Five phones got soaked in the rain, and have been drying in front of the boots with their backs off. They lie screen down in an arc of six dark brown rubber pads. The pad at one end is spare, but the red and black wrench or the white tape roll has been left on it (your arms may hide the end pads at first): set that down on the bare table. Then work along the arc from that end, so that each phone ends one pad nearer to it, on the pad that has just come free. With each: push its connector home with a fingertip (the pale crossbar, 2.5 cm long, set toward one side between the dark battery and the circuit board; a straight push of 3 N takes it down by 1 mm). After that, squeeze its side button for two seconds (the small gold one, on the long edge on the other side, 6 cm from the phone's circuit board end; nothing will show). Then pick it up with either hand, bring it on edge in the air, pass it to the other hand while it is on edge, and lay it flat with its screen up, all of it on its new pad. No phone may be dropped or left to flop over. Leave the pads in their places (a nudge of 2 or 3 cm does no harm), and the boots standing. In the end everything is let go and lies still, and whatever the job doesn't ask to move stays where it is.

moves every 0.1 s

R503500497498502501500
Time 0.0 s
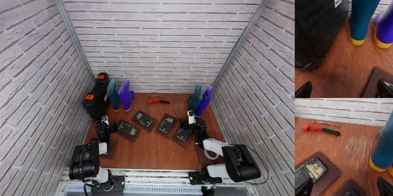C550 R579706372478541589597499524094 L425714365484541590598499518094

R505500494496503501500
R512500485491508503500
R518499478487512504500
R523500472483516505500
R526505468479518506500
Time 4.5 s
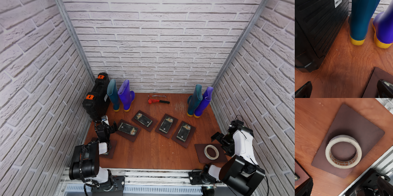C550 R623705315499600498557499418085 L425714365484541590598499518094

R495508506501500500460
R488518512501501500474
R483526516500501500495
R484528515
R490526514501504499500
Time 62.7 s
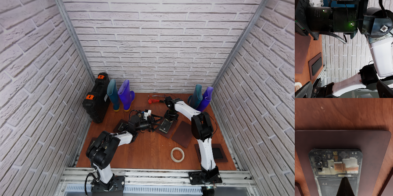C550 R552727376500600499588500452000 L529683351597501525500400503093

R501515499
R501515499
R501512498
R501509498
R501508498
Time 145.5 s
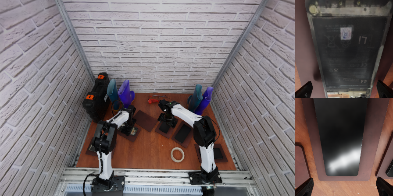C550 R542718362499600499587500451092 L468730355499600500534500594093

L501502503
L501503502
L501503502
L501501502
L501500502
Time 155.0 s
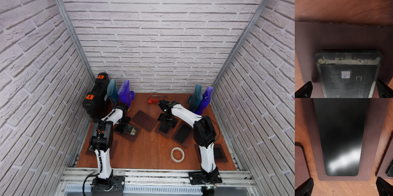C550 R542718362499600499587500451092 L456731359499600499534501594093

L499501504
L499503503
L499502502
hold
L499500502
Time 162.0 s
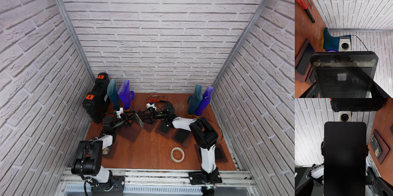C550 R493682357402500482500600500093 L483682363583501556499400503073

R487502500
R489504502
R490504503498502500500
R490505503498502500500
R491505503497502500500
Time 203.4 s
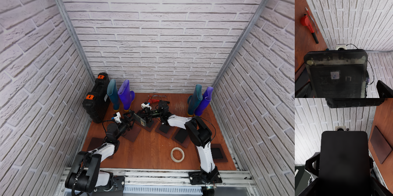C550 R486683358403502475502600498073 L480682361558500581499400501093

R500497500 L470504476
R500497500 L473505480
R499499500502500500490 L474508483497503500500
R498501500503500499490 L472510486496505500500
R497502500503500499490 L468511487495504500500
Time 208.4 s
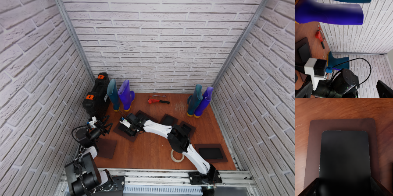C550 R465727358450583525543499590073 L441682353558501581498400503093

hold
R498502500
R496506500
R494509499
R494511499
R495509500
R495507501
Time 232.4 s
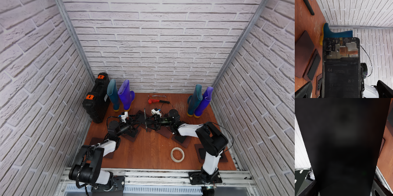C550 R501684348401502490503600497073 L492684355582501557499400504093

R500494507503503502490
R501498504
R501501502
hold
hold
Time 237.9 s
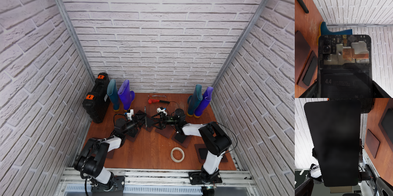C550 R511685351400502493502600497092 L502683359583500556499400501073

R502491495
R501492496
R501496497
hold
hold
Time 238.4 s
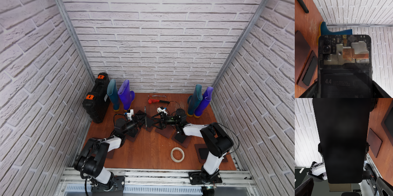C550 R511683350400501492501600499092 L502683359583500556499400501073

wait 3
R497500501
R494500500501500500500
R488499500502500500500
R484499502503500501500
R482499501
R481499504
R483502506
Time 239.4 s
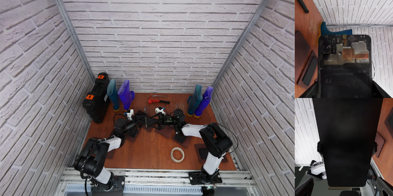C550 R508682348400500490500600501092 L502683359583500556499400501073

R484504507
R485504507
R485504507
R485504507
R487505506
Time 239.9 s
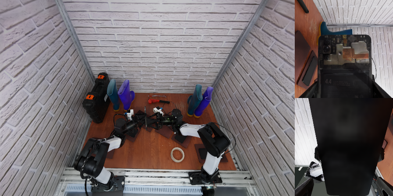C550 R504681348400500490500600502092 L502683359583500556499400501073

R490505506
R492505507
R493505507
R493505506
R493506506
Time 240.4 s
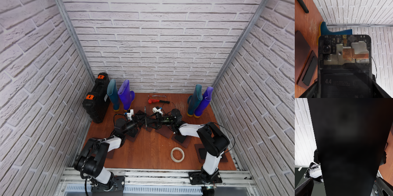C550 R503681349400500491500600502092 L502683359583500556499400501073

R495506505
R497504503
R499502501
hold
hold
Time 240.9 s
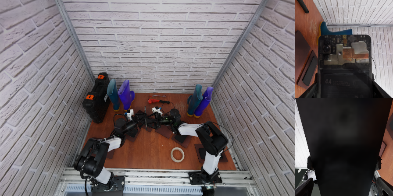C550 R502683350400501492500600501092 L502683359583500556499400501073

hold
R500500500501499500467
R500500500501499500467
R500500500500499500482
R500500499500499500487
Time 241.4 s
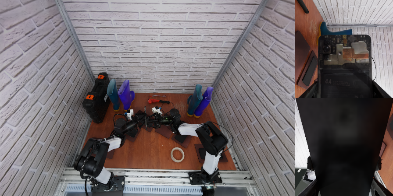C550 R502683350400501492500600502073 L502683360583500556499400501073

R500500499500499500487
R500500500500499500487
hold
hold
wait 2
L500500499500500500522
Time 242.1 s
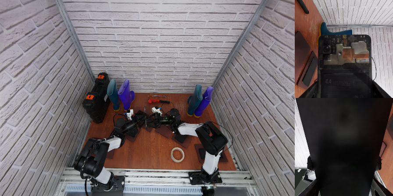C550 R502683350400501491501600502073 L502683360583500556499400501075

L500501500500500500522
L500501500500500500516
R501495500 L500505499
R501495499 L500504499
R501495500 L500504500
R501495500 L495504496
R501495500 L489504492
R500496499 L477505484
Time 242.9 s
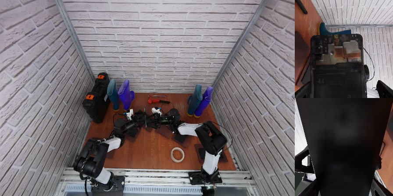C550 R502684350400502491502600500073 L500682359583499556499400500093

R500496499 L467505476
R500496500 L472505478
R503498501501502499490 L480506481498503501500
R505500502500503497490 L487508483497504501500
R510506504497506492490 L491510486496504501500
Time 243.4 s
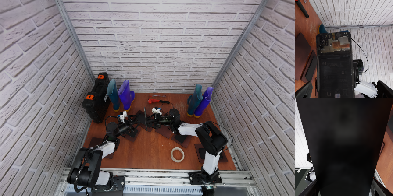C550 R502684350400503491503600500073 L490680354582497557498400497093

R515511504494509487490 L495511489496503501500
R520517506492512483490 L500512492495503501500
R523525507490514479490 L500513494495502501500
R525534507488514476490 L499513495495502501500
R526539506487514473490 L499513495495501501500
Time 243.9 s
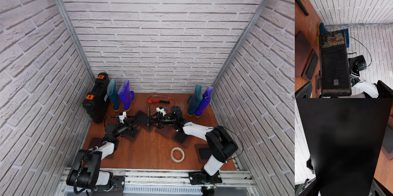C550 R508687353402521504521598492073 L490680352583497556499400497093

R527538506487513472490 L499512496496501501500
R527533507489512472490 L499509498497500500500
R527527507490511472490 L499504499
R528526505491511472490 L499502500
R529527502490510471490
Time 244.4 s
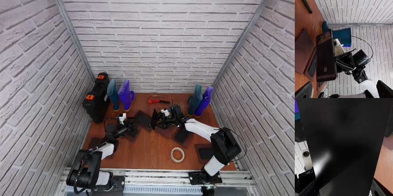C550 R516697357415551513548585476073 L490683351583499555499400500093

R530528501490509471490
R531528501490509471490
R531530501489508470490
R532536500487508469490
R533540498486507468490
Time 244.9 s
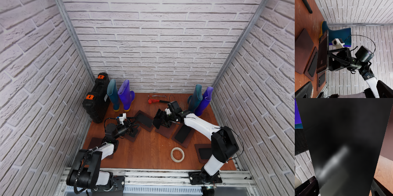C550 R524702361436575518567565465073 L490683351583499556499400500093

R535541495486506467490
R536539494486506467490
R535537494486505467490
R535536493486504467490
R535537491485503467490
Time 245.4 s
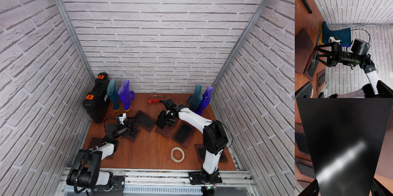C550 R532711365465593513581537454073 L490683351583499556499400500093

R535536488485502468490
R531529485487501474490
R527526483489501479490
R522523483490500483490
R518522485491500485490
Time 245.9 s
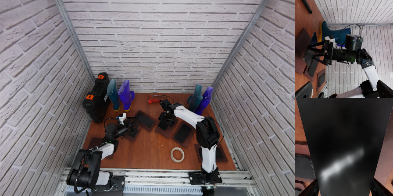C550 R538719366485599507586516451073 L490683351583499556499400500093

R516521486492500487490
R515519486492500488490
R515517486492500488490
R514518486492500488490
R514518486492500489490
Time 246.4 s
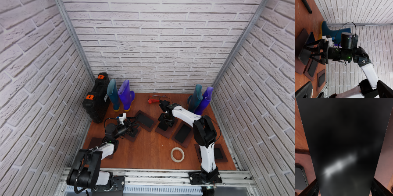C550 R539724367491599506586511451073 L490683351583499556499400500093

R514516485492500489490
R513513485493500490490
R512510485493500491490
R512508485493500492490
R511508485493500492490
R511508485493500492490
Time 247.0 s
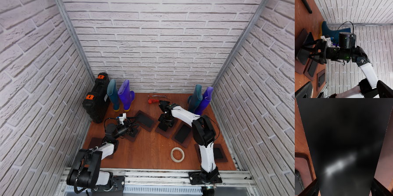C550 R540725367493600505586509450073 L490683351583499556499400500093

R511508485493500492490
R511508485493500493490
R509505487494500494490
R507502491496501496490
R504500495498501498490
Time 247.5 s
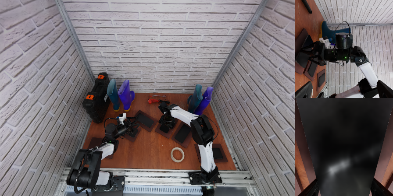C550 R542727363499600499587500451073 L490683351583499556499400500093

R502500498
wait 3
R500503500
R499506500
R499510500
R500513500
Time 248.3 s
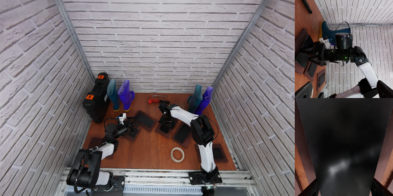C550 R542727364499600500587501450073 L490683351583499556499400500093

R500515499
R501516498
R501513498
R501510498
R501508498499499500514
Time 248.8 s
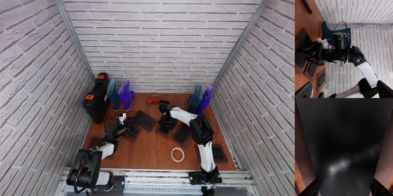C550 R542730364499600500587501450074 L490683351583499556499400500093

R501507498499499500513
R501506497499499500511
R501506497
R501505497
R501503498
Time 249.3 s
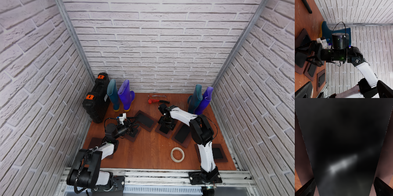C550 R543731363499600500587501450085 L490683351583499556499400500093

R501495498499500500508
R501487498499500500508
R502467497499500499505
R503449496
R502451499
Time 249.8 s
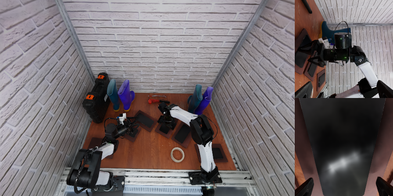C550 R542726363500600498587499450092 L490683351583499556499400500093

R501461500
R504474497
R503480497
R501480500
R500480502503500501500
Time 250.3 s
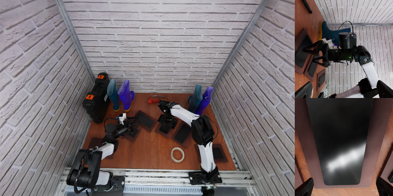C550 R543722362501600496587497450092 L490683351583499556499400500093

R500481503503500501500
R499485504503500501500
R499493502
hold
R500503500
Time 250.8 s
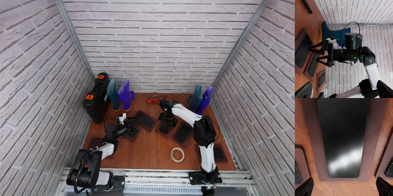C550 R543717363500600499587500450092 L490683351583499556499400500093

R500503500
R500503500
R500503500
R500503500
R500503500
R500503500
R500502500
R500502500
R498502501500498501500
R496502502501495501500
R490502504503489502500
R485502506504483502500
R480502507506478503500
R477502509507475503500
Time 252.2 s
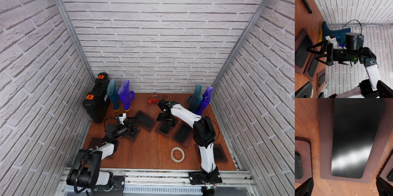C550 R540717364498600502592502461092 L490683351583499556499400500093

R476502511508474504500
R476502512508473504500
R476503513508473503500
R475503513508472503500
R474503513509472503500
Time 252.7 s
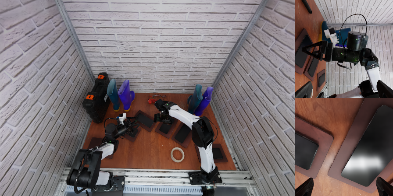C550 R532717367493599510600508495092 L490683351583499556499400500093

R474503513509472504500
R474503513509472504500
R473503514509472504500
R471504513509472504500
R470503513509472504500
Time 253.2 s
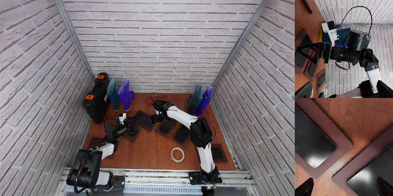C550 R526718370487598516596508528092 L490683351583499556499400500093

R469502512509471505500
R469501512510471505500
R469501512510471505500
R468501512510472505500
R468501512510472505500
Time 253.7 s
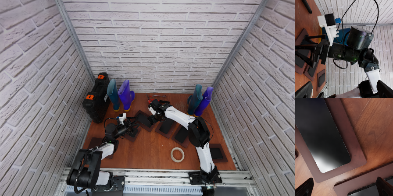C550 R518718373479596521582505557092 L490683351583499556499400500093

R470501511509474505500
R474500509508478504500
R477500508507482504500
R478500507506484504500
R479501507505485505500
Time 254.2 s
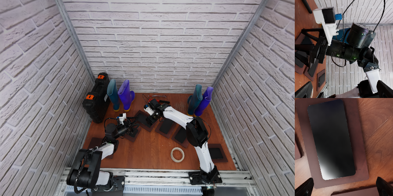C550 R512718376474594523567500574092 L490683351583499556499400500093

R479501507505486505500
R480501506504487505500
R481501505504488504500
R483501504503490504500
R485501503502493504500
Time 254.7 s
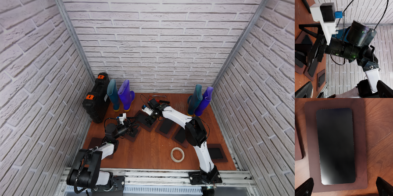C550 R510718377471593524558498581092 L490683351583499556499400500093

R487501502501495505500
R488501502501496505500
R488501502500497505500
R489502501500497504500
R491503501500498503500
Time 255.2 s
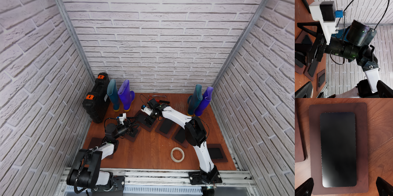C550 R508718377468592523556498583092 L490683351583499556499400500093

R493502501
R496499501
R498497501
R499498501
hold
